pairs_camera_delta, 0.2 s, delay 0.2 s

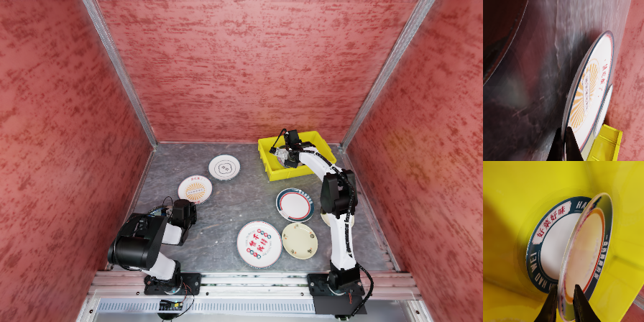R 263 -11 1046, 16 12 98, 32 -95 7, 15. L -235 208 951, 0 -27 96, 1 -96 -27, 5. Camera 889, 1 -64 -77

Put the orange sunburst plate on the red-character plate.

R: position x=+2 y=+13 z=-10 rotation rx=-6.2 ry=-0.5 rz=-0.4 grip=+3 | L: position x=-2 y=+1 z=-2 rotation rx=-2.4 ry=-0.3 rz=+0.3 grip=-5
